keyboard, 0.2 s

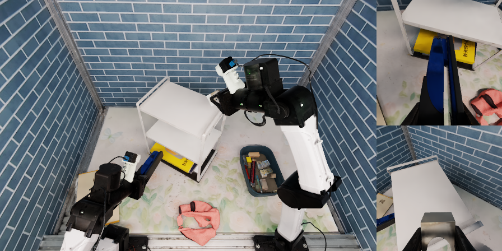R 102 429 474, -52 53 67, 79 1 61, 38. L -163 684 320, 36 62 70, 92 -14 -36, 46. Camera 893, 1 77 64, 100 -1 0

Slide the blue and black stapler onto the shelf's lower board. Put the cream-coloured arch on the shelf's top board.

R> a15 f20 w13 k1 l1 x38 L> x46
